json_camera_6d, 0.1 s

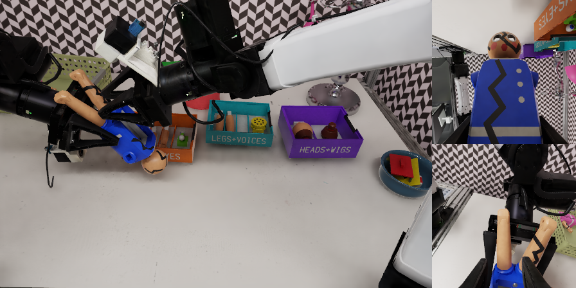R -163 -62 468, -96 24 16, -10 -80 60, 38. L -173 -29 527, 92 30 27, 1 -68 74, 60. Camera 480, 3 -76 -65
{"right": {"position": [-0.163, -0.062, 0.468], "rotation": [-0.273, -0.555, -0.786, -0.101, -0.796, 0.596], "gripper": 0.038}, "left": {"position": [-0.173, -0.029, 0.527], "rotation": [-0.403, 0.672, 0.622, 0.005, -0.678, 0.735], "gripper": 0.060}}

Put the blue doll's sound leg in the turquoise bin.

{"right": {"position": [-0.161, -0.069, 0.460], "rotation": [-0.254, -0.541, -0.801, -0.103, -0.809, 0.579], "gripper": 0.038}, "left": {"position": [-0.173, -0.029, 0.527], "rotation": [-0.403, 0.674, 0.619, 0.005, -0.675, 0.738], "gripper": 0.019}}
